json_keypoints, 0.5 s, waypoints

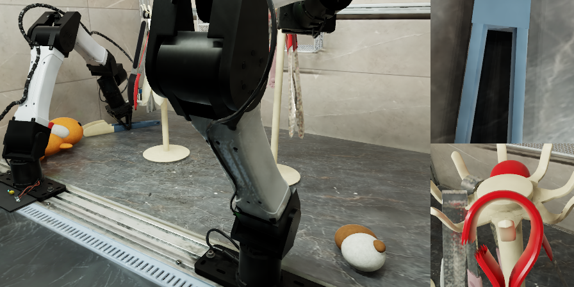R 303 -219 370, 77 59 -24, 59 -80 -7, 20. L 443 430 16, 29 -13 -95, -36 -93 2, 15. Camera -374 -458 372, 80 49 -34, 53 -85 0
{"right": {"points": [210.7, -290.2, 399.4, 291.2, -203.3, 371.9, 314.8, -235.1, 369.1]}, "left": {"points": [408.8, 445.9, 129.4, 436.8, 413.4, 15.9, 449.7, 446.3, 15.2]}}

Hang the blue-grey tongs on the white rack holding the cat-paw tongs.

{"right": {"points": [211.2, -289.2, 403.1, 299.2, -211.0, 377.7, 311.0, -227.2, 376.7]}, "left": {"points": [410.9, 444.2, 125.0, 439.3, 412.1, 11.6, 452.3, 444.2, 11.1]}}
